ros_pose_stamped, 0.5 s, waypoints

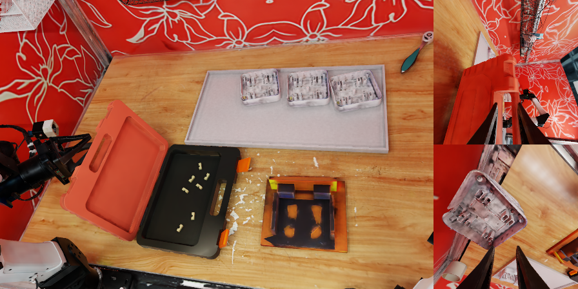R 236 -466 133, 1 0 -100, -53 85 0, 35. L 250 309 195, 70 -71 -13, -1 -19 98, 32. Camera -92 -191 705, 53 32 -79, 19 -95 -26
right_pose: {position: {x: 0.2359, y: -0.4662, z: 0.1332}, orientation: {x: -0.277, y: 0.961, z: 0.000, w: 0.006}}
right_gripper: {position: 0.0351}
left_pose: {position: {x: 0.2503, y: 0.3094, z: 0.1947}, orientation: {x: 0.714, y: 0.234, z: 0.294, w: 0.590}}
left_gripper: {position: 0.0318}

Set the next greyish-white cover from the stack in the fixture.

right_pose: {position: {x: 0.2367, y: -0.4660, z: 0.1278}, orientation: {x: -0.276, y: 0.961, z: 0.003, w: 0.000}}
right_gripper: {position: 0.0360}
left_pose: {position: {x: 0.2508, y: 0.3095, z: 0.1945}, orientation: {x: 0.716, y: 0.235, z: 0.292, w: 0.589}}
left_gripper: {position: 0.0323}
